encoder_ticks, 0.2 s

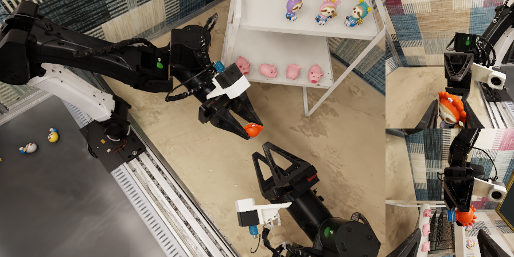R joints 29 65 19 58 -57 -83, 184 -45 247, 7 99 10, -4 -10 99, 73. L joints -37 62 36 22 50 7, 188 7 274, 6 -100 -5, -100 -6 -5, 28. Camera -22 -80 700, 27 33 -91, 78 -63 0
2379,2786,2259,2708,1405,1103,73,1628,2758,2454,2300,2614,2129,28

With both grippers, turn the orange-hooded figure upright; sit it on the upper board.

2292,2731,2211,2732,1357,1125,74,1610,2668,2436,2242,2444,2070,24
